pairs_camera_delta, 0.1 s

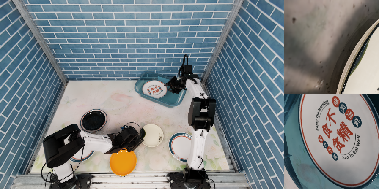R 176 -52 1014, -53 12 84, 56 79 24, 36. L -9 287 891, 57 20 79, 63 -72 -27, 23. Camera 893, 0 -63 -77

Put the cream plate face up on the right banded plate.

R: position x=+0 y=+0 z=+0 rotation rx=+0.1 ry=+0.0 rz=+0.0 grip=+1 | L: position x=+5 y=+0 z=+6 rotation rx=-0.2 ry=-0.4 rz=+0.3 grip=-1
